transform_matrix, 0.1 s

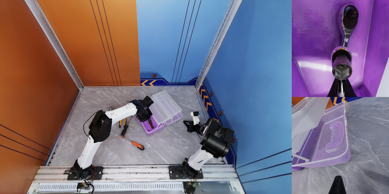R 323 -363 50, 70 57 -43, 42 -81 -40, 0. L 357 -82 51, 17 -30 -94, 38 -86 34, 10. Camera -131 -65 883, 65 0 -76, -1 -100 0
right matrix: 0.577 0.418 0.702 0.323 -0.105 -0.815 0.570 -0.363 0.810 -0.402 -0.426 0.050; gripper: 0.000
left matrix: 0.909 0.381 0.170 0.357 0.416 -0.860 -0.297 -0.082 0.033 0.341 -0.940 0.051; gripper: 0.010

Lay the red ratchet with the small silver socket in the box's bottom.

right matrix: 0.577 0.417 0.702 0.323 -0.104 -0.815 0.570 -0.363 0.810 -0.402 -0.426 0.050
left matrix: 0.919 0.360 0.161 0.361 0.394 -0.860 -0.325 -0.088 0.021 0.362 -0.932 0.043; gripper: 0.000
